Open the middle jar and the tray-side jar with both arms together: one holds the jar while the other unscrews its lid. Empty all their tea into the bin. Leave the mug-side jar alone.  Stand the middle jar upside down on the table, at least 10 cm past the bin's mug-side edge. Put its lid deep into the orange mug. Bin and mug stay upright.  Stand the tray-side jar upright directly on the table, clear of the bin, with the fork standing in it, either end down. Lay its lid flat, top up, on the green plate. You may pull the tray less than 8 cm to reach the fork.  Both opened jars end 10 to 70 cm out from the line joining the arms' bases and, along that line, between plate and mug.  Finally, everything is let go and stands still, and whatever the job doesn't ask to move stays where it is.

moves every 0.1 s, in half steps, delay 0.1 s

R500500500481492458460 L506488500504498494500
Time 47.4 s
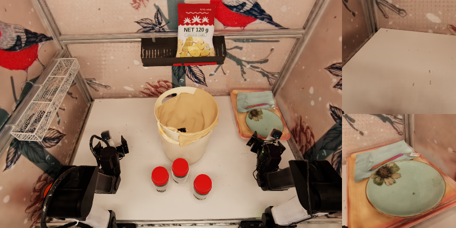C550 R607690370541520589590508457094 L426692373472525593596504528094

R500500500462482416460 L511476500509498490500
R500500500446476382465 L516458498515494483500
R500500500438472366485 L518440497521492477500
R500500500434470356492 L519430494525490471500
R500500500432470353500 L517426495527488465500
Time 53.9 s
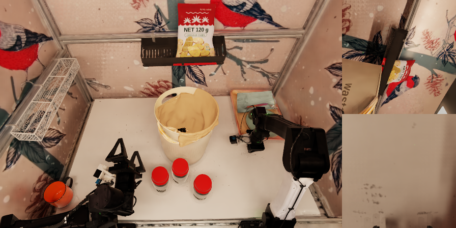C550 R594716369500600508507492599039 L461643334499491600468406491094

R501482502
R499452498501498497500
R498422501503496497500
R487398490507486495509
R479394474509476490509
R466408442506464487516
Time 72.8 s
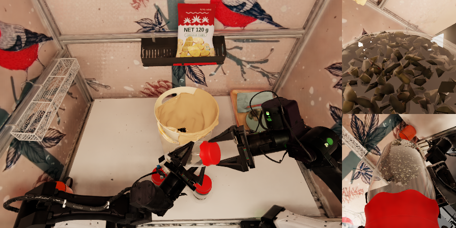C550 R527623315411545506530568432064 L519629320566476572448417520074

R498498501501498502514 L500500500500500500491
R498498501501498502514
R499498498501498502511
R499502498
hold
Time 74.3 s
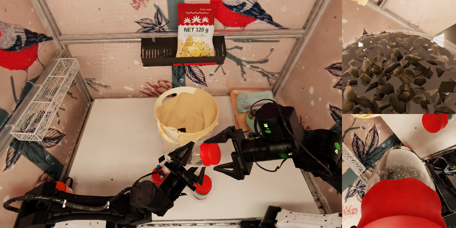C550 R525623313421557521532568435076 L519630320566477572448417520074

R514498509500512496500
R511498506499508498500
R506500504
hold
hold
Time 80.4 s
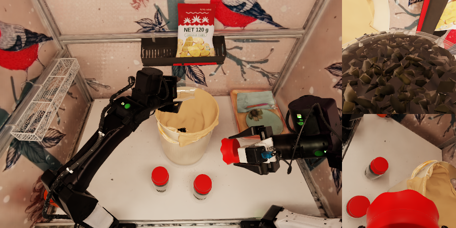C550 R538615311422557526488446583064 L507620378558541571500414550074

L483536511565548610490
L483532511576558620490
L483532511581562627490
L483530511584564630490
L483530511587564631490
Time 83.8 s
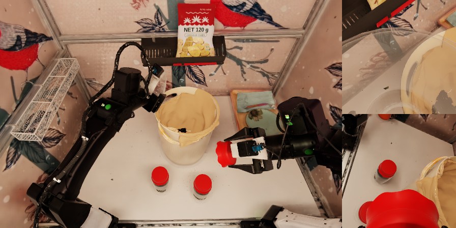C550 R535620312421558520495461592064 L482622381538546580579530446074

R477508481466504522490 L431494489489472478490
R473506481462504524490 L426498488489470478490
R471508481460504524490 L423504485488470477490
R474506483465504520490 L435508487490474480490
R474504483463504521490 L437524488491476482490
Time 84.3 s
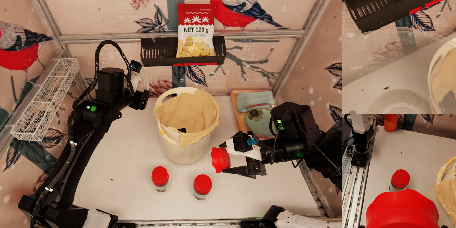C550 R532624310417554513503482598064 L466621381525547585592517464074

R472504483460506524490 L444540488493476481490
R475506480465502520490 L451540490494480485490
R475504480465502520490 L458542493500482485490
R475500482468502522490 L462542498506484487490
R475506480466502522490 L461554499507482486490
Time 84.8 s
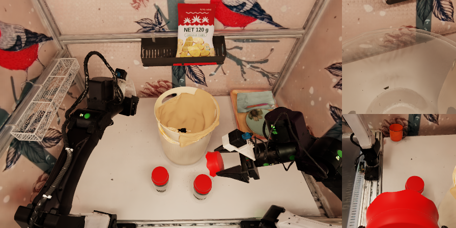C550 R528626308412547507510503599064 L455633379516552584597509476074

R475506480464502523490 L460554501508482488490
R475502480464502523490 L461550505510484487490
R474500483466504522490 L461548505513484488490
R479496485475502519490 L474524504513488490490
R481496486475502519490 L478524504514488492490
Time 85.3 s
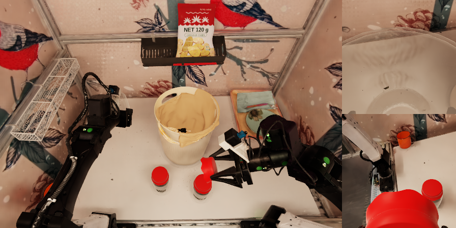C550 R524630306408540503513524596064 L446650378509554584599505486074

R480498487473502519490 L476528505514488492490
R479504485469502519490 L467550503512486491490
R481500486476500516490 L474534504510488492490
R482496488475500519490 L481534506510492494490
R481496486473500519490 L486536508513494495490
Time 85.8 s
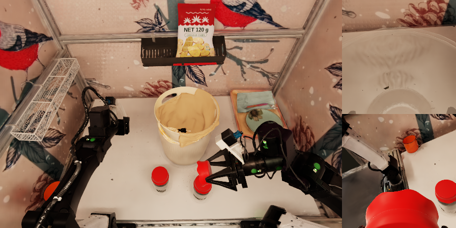C550 R521632305406533501515540590064 L442660378505553585600502493074

R480502482470500521490 L483560505511492496490
R483498485476500516490 L488540503509494496490
R484494487476498516490 L494538507511496496490
R483492490476498516490 L496542512514498497490
R480500488470496516490 L497572508509498496490
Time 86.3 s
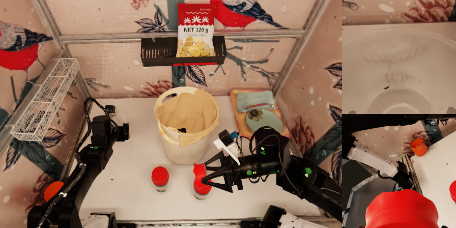C550 R518634304404526498514556582064 L439672378503551586600501496074

R485500489477494513490 L499558507506498498490
R485496489477492513490 L499550509509498496490
R482494488475490514490 L498542512514498497490
R478500489469488514490 L497564510512500497490
R484502491477488512490 L498548505507500497490
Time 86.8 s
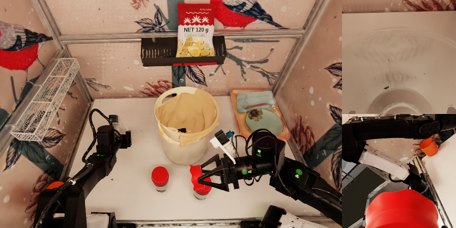C550 R515636304402520493509570571064 L439689378502553585600501497074

R481500490472486511490 L499544507512500497490
R481498490467484515490 L502540510514500499490
R483500490470486512490 L501542508512500497490
R481504490465484514490 L502542506510500498490
R477498492461484516490 L501528508514500497490
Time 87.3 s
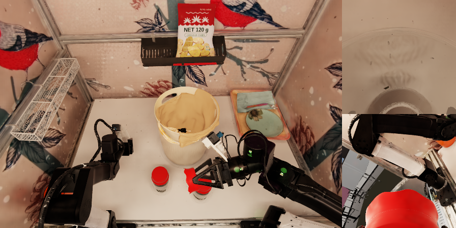C550 R512638303402513483501583556064 L438702377502554584600501497074

R475500491455482518490 L501520508514500497490
R473500491451480517490 L502520506510500498490
R474494489452480521490 L501508504510500498490
R476488488452480521490 L503506501507500497490
R481484484457482522490 L503506497
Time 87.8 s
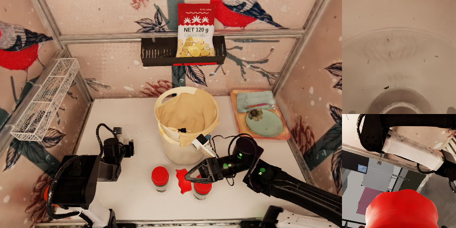C550 R505643304403500474493597525064 L438706379502549587600501497074

R485478484461482522490 L502506495
R496474484478488520490 L501506493501500497520
R502476484489492515490 L503506492501500497520
R509476484499494513490 L503508492499500498514
R507486486501496508490 L503510490
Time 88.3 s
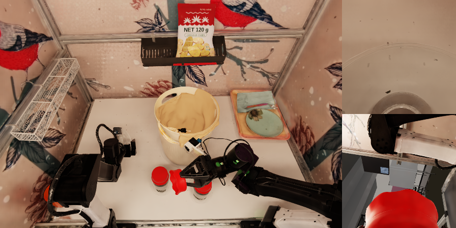C550 R503641303406487469484599507064 L438706379502548588600501497093

R506496489 L503510492
R504504490 L502506495
R501504491497496503490 L503504497
R498502494494496502490 L502500499
R497502497494496502490
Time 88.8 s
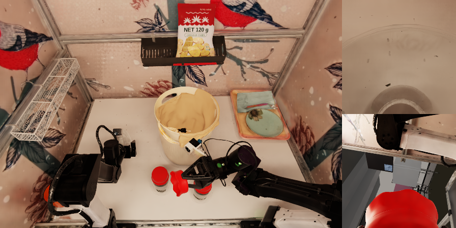C550 R503640302407485467482598506064 L438707378502548587600500498093

R496504501
R498504501 L501482482
R498504501 L502464462
R498504501 L504442447500504500500
R498506501 L505430442502506499500
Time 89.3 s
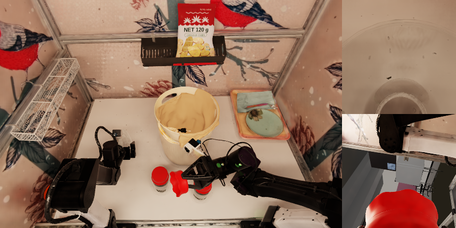C550 R503640302407483467481598504064 L438702374502547588600500498093

R498506501 L507442441496506501500
R498506501 L513460436490510502500
R498504501 L515466436486512501500
L519466434484516502500
L515482451484514502500
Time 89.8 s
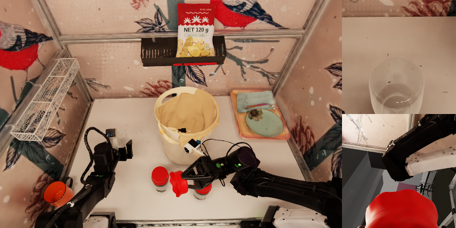C550 R503640302407483467481598504064 L439685365506541591600499494093

L517472457486516503500
L520458458489516504500
L522434452495518504500
L517440463499514503500
L522448457496518501500
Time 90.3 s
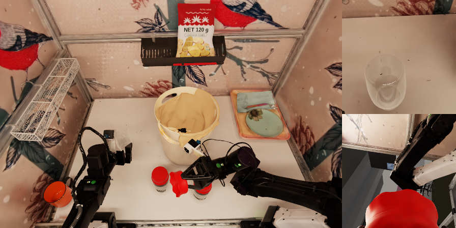C550 R503640302407483466481598504064 L442675357513541590599498487093

L525454449493520503500
L528444446494522502500
L533434437499526498492
L541440430498532494492
L539458435496530495495
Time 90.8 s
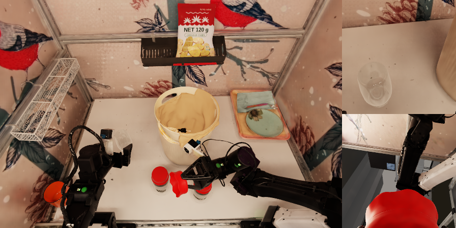C550 R503640302407484467482598504064 L447663348524540588597496475086

L543464431494536491490
L549468424494540490491
L547468429498538490495
L556462424499542487489
L559462421500544485491
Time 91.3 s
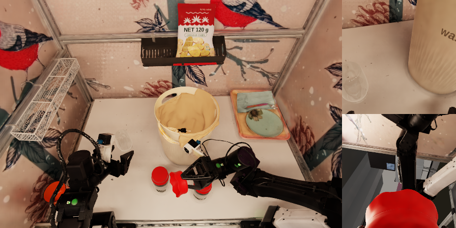C550 R503640302407484467482598504064 L454658338543539581590489458071

L551462428501540487495
L555458422503542486489
L559458416503544486491
L555460422504540488495
L555458418503542486489
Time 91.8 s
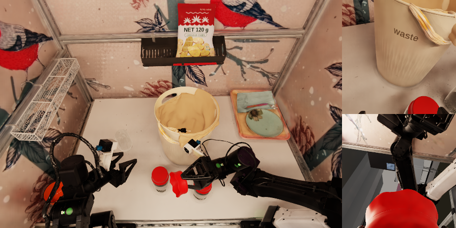C550 R503640302407484467482598504064 L462652326563534570577481440057

L556458415502544484491
L549460422503540486495
L549458418505540485489
L549460418505538485491
L547460419505538485495
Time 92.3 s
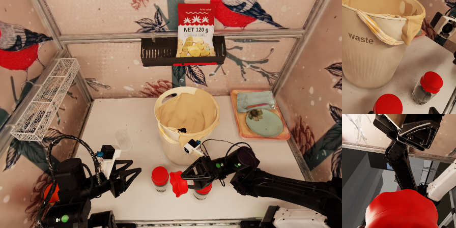C550 R503640302407484467482598504064 L470646316579528555561475425038

L535468437504528488500
L526468451502520488492
L522470457503516490493
L520470460503516492500
L512474471504508494500
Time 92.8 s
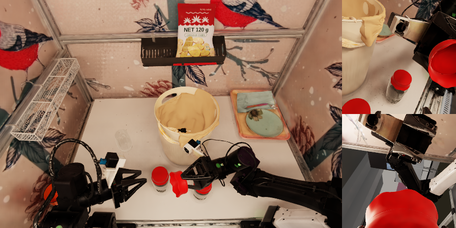C550 R503640302407484467482598504064 L477642305590523538543471415031

L507478480504504494500
L503480486504500494500
L503482486504500494500
L503484486505502496500
L504486483505504496500
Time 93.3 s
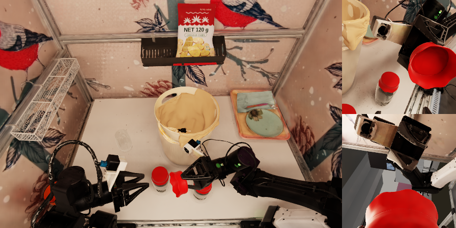C550 R503640302407484467482598504064 L479640302592520533538470412031

L501490491
L498492494
L497494497
L495496498
L495496498
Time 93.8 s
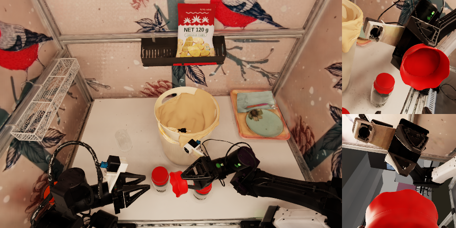C550 R503640302407484467482598504064 L480639301593519532537469412031

L496496495
L498498494
L499500496
hold
hold
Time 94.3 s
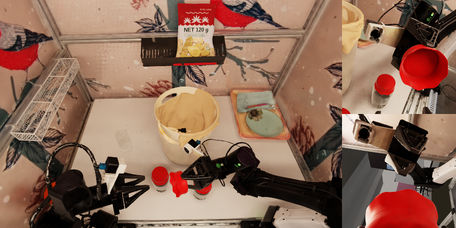C550 R503640302407484467482598504064 L479638301593518533537471412031

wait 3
R501500502500500500504 L519502505
L539504512
L562502527
L567496566501476497500
L566496585500466496500
